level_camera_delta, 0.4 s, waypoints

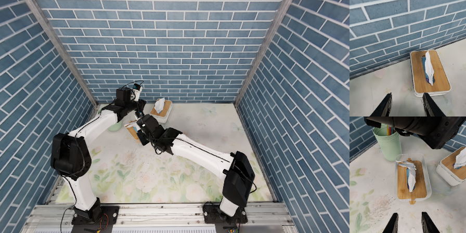R -150 568 380, -51 61 61, 78 2 63, 31. L -201 584 606, 29 52 81, 93 3 -36, 44. Camera 797, 1 77 64, 100 -1 0

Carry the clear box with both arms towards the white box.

R465530502494498493501 L431490462488545507489
